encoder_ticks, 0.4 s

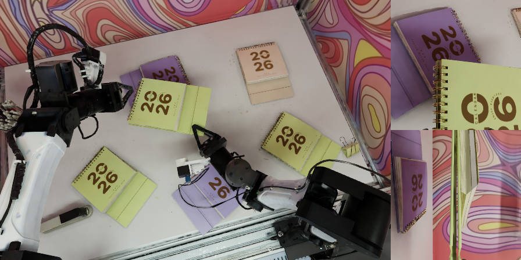R joints 47 103 25 72 23 -86, 336 -51 126, 92 38 -9, 9 1 100, 6. L joints -14 109 94 -35 28 -8, 469 113 189, 44 -59 -67, -38 -80 46, 41. Camera 142 4 790, 28 -7 -96, -25 -97 0
2580,3221,2336,2868,2312,1069,6,1892,3285,3113,1649,2363,1957,41

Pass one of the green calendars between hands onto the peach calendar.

2545,3223,2346,2848,2452,1072,0,1802,3268,3124,1624,2367,1954,46
